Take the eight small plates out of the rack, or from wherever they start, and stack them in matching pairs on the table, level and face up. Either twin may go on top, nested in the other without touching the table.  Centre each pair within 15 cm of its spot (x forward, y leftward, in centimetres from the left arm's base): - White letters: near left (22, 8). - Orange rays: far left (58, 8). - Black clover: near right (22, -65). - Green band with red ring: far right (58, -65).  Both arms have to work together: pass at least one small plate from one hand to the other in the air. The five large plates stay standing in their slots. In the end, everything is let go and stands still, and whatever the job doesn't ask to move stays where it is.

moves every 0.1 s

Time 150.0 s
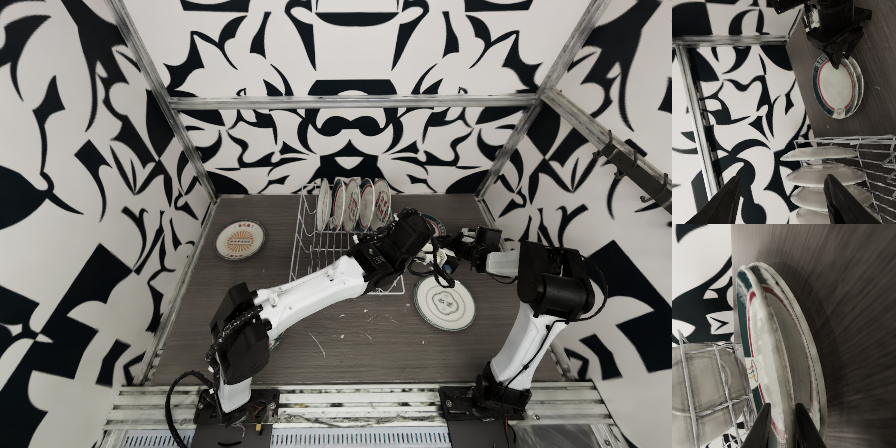C552 R590694385448550569529587459016 L553635352552541575475591467059

R502503500494501496500
R503501500490501492500
R504500499486501489500
R503500496483501486500
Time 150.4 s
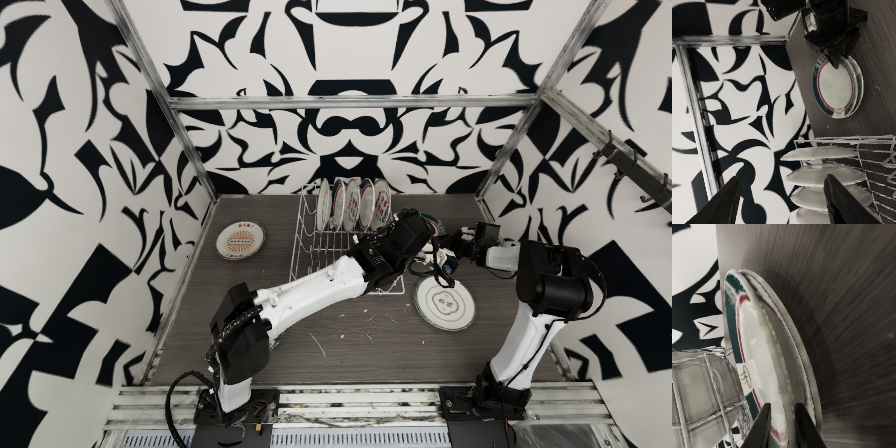C552 R591695386451558565533581452016 L553635352552541575475591467059

R504499490486501489500
R506496486490501491500
R509494482494501494500
R511491483496501495500
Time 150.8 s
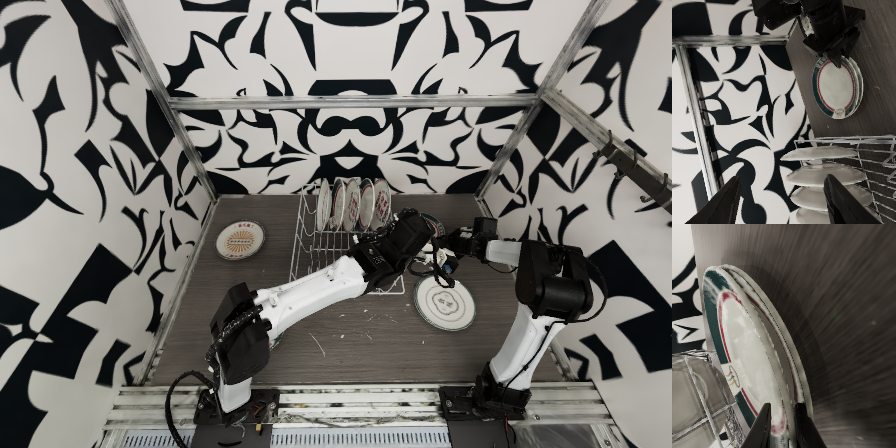C552 R591696385454566559538575445016 L553635352552541575475591467059

R511487481497500496506
R514484479498501497506
R513472479498501497506
R511463479498501498500
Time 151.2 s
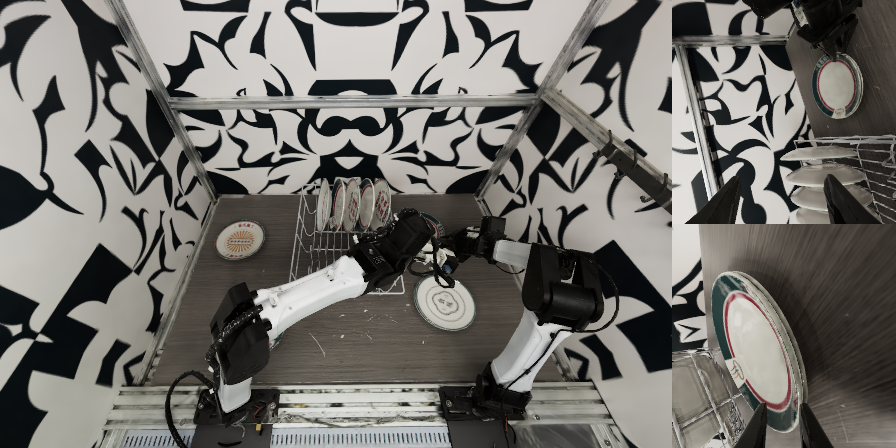C552 R594691382456567560539574445022 L553635351552541575475591467059

R507453482498500499522
R505448483497499499521
R505450485497499499527
R504455482496499499517
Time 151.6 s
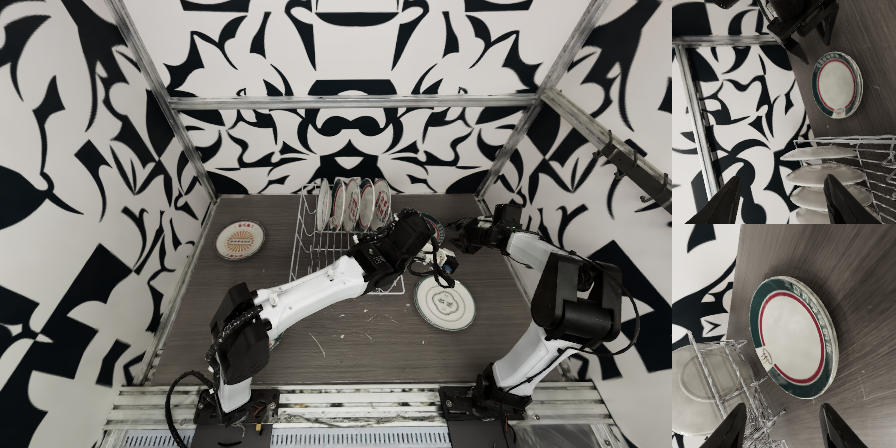C552 R596675381457566561540575447054 L553635351552542575475591467059

R502473481495500500509
R501488482494500500500
R500497485494500500500
R501498488495500500500
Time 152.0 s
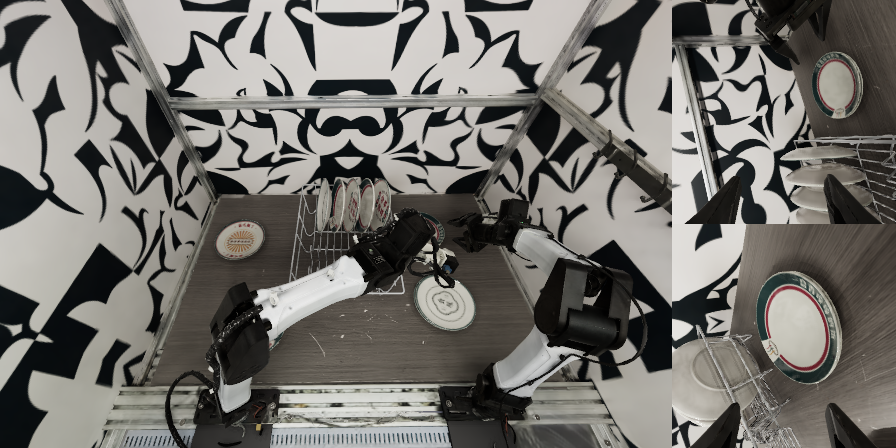C552 R596671379456567559539574445059 L553635351552542575475591467059

R502496490
R502495492
R502495493
R501494496
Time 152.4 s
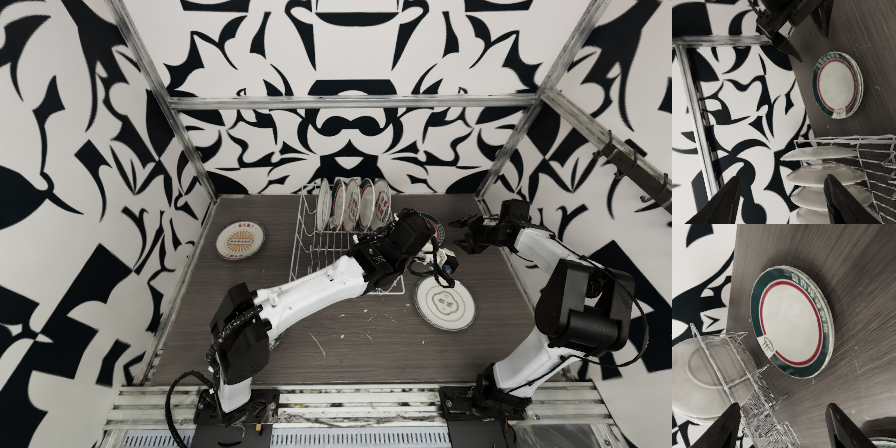C552 R597671377456569557539572443059 L553635351552541575475591467059

R501495498
R501497500
hold
hold
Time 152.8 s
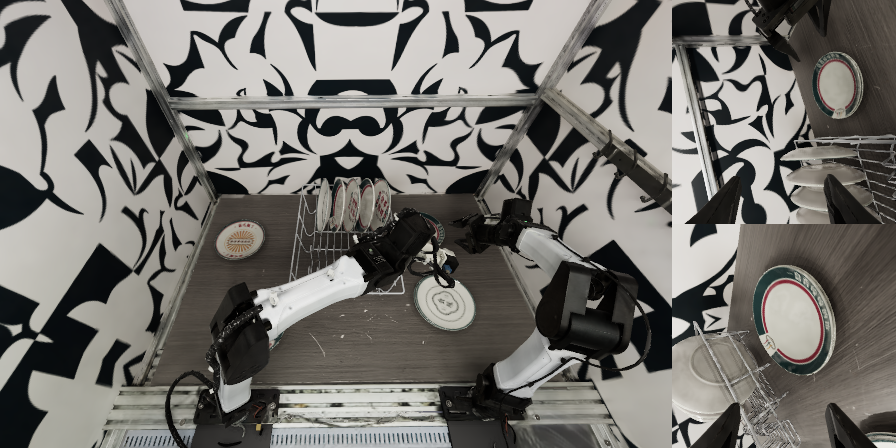C552 R597670376456569558540573444059 L553635351552541575475591467059

hold
hold
hold
hold
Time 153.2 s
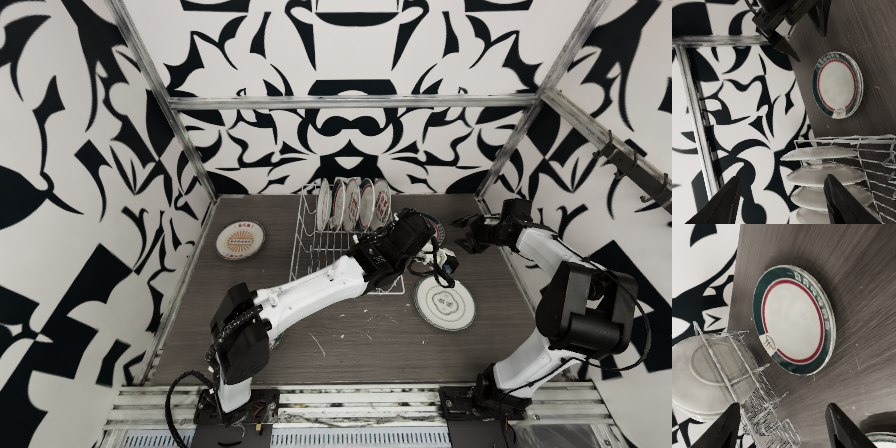C552 R597670376456569558540573444059 L553635351552541575475591467059

hold
hold
hold
hold
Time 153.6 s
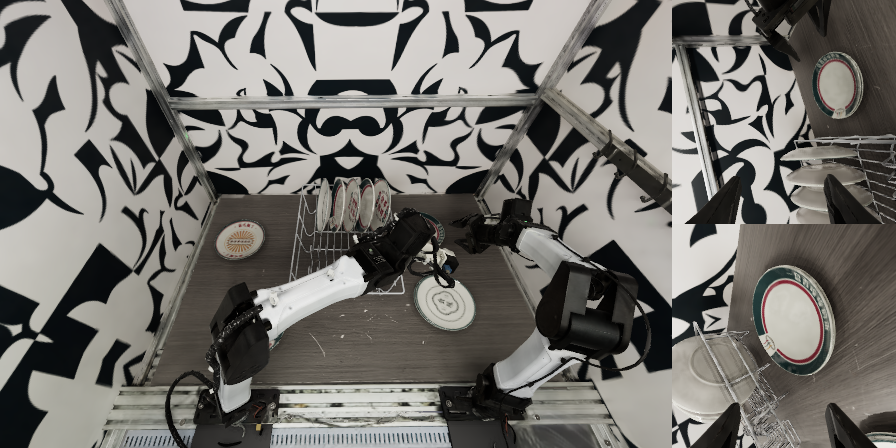C552 R597670376456569558540572444059 L553635351552541575475591467059

hold
hold
hold
hold
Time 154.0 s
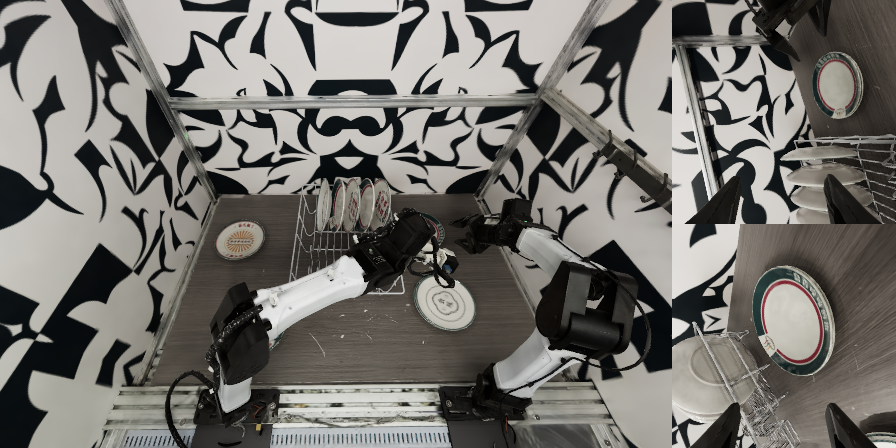C552 R597670376456569558540572444059 L553635351552541575475591467059

done
